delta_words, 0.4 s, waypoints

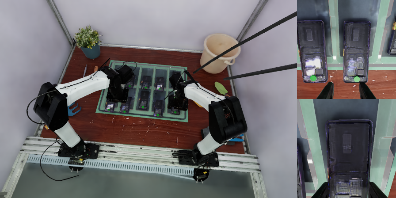R 169 828 401, -1 100 7, 99 1 -12, 52. L -139 772 410, 1 100 5, 99 -1 -10, 36. Camera 872, 2 88 48, 100 -2 0

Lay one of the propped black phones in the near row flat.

R right 2 down 4 away 41 tipaway 4 tipright 1 close 3
